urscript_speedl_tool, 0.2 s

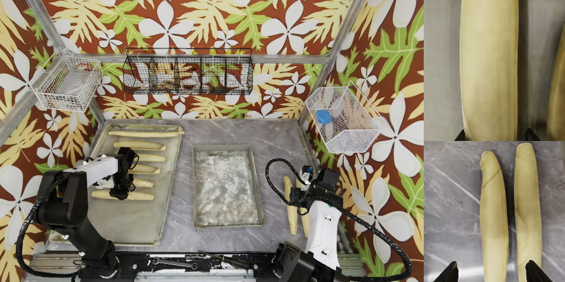R 337 767 338, 6 89 45, 99 1 -14, 54. L -384 854 394, -24 97 -3, 5 4 100, 48. Camera 881, 0 78 63, 100 0 0

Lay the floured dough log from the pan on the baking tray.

speedl(in_tool([0.006, -0.001, -0.001, -0.01, 0.02, -0.02]), a=5) # right
rq_move(112) # right
speedl(in_tool([0.001, 0.029, -0.193, -0.17, -0.01, -0.07]), a=5) # left
rq_move(123) # left
